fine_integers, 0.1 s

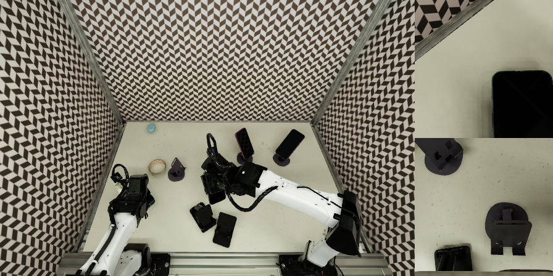R 255 42 212, 50 30 -81, 41 -91 -8, 71. L 236 394 106, 51 55 -66, 71 -70 -3, 93. Camera -112 63 905, 63 0 -78, 0 -100 0
25508,4197,21199,-27547,-5633,-8592,7107,23641,39413,10644,-23896,-9840,-10566,9291

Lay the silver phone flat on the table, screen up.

27284,270,21191,-28671,-5139,-5862,5688,24196,39155,11303,-24015,-9921,-10852,9364
